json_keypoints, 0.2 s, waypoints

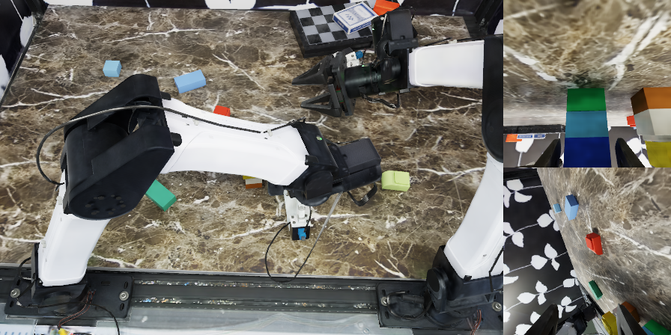R 370 -85 108, 14 88 -45, -31 -39 -87, 50. L 235 -58 55, 64 11 -76, -14 99 3, 48. Camera -152 -1 689, 52 2 -86, 3 -100 0
{"right": {"points": [353.6, -190.8, 161.6, 381.2, -71.1, 138.3, 359.2, -98.3, 77.8]}, "left": {"points": [158.4, -71.1, 147.0, 230.0, -24.4, 56.2, 239.3, -92.1, 54.4]}}

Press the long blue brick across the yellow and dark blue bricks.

{"right": {"points": [353.7, -190.7, 161.7, 381.2, -71.0, 138.5, 359.1, -98.3, 77.6]}, "left": {"points": [157.9, -69.3, 155.4, 228.9, -20.8, 64.7, 238.3, -89.4, 61.9]}}
